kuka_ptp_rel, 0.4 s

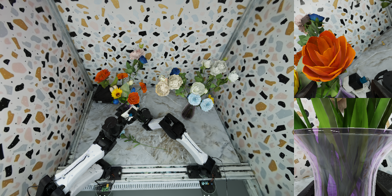R joints 48 153 96 76 -7 2, 431 202 148, 54 78 33, 82 -57 0, 75. L joints -33 49 30 20 -7 33, 294 139 298, 90 -44 1, -36 -76 -55, 73. Camera -130 61 881, 64 -2 -76, -2 -100 1

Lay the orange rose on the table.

R: GRIP(69.1)
L: PTP_REL {A1 0.39, A2 7.15, A3 3.27, A4 3.91, A5 0.18, A6 0.23}
L: GRIP(72.9)
